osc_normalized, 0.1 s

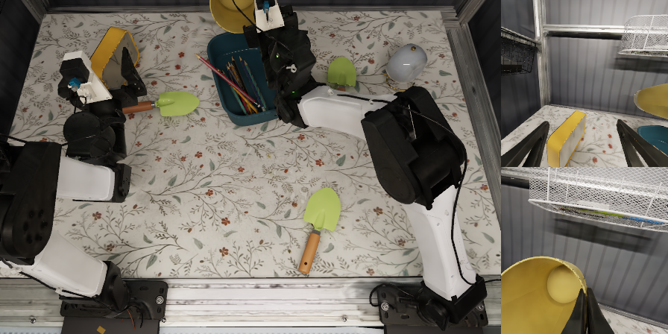R 566 27 225, 96 20 20, 17 -97 19, 6. L 420 332 202, 97 19 18, 17 -98 8, 93. Camera 0 37 726, 37 1 -93, 2 -100 -1

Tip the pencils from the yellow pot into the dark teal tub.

[-0.062, 0.000, 0.031, -0.001, 0.050, 0.010, 1.00, 0.000, 0.000, 0.000, 0.000, 0.000, 0.000, -1.00]
